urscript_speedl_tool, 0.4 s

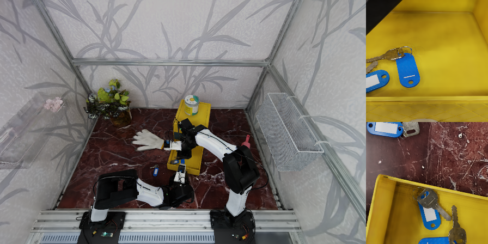R -17 782 415, -44 90 0, 0 0 100, 43. L 6 849 340, 22 40 89, 97 0 -24, 36. Camera 887, 1 77 64, 100 -1 0

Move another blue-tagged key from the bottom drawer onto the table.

speedl(in_tool([-0.002, -0.009, 0.130, 0.04, 0.03, -0.07]), a=5) # right
rq_move(135) # right
speedl(in_tool([-0.005, 0.000, 0.000, -0.03, -0.03, 0.01]), a=5) # left
rq_move(255) # left
